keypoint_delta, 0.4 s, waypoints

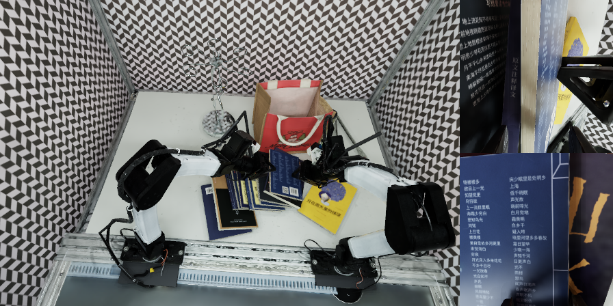R 253 811 436, -44 85 31, 87 48 -9, 34. L 137 773 437, 81 58 9, 58 -81 1, 38. Camera 867, 0 83 55, 100 0 0

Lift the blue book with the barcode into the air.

R462486504498499497489497499 L498500503493506499521474499
